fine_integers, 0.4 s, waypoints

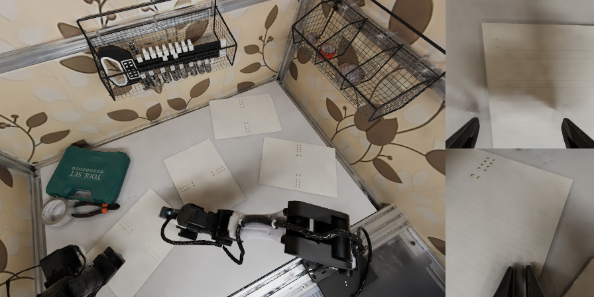R 322 113 16, 45 57 -68, 78 -62 0, 13. L 271 356 28, 17 2 -99, 46 -89 6, 89. Camera 170 16 766, 40 -19 -90, -43 -90 1
32218,11256,1551,-23441,-11279,-10153,1301,27059,35583,2780,30191,7385,2639,8944

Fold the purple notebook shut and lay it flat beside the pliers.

31557,10776,293,-23745,-11497,-9557,1165,26702,35465,1057,30248,7133,2610,8884
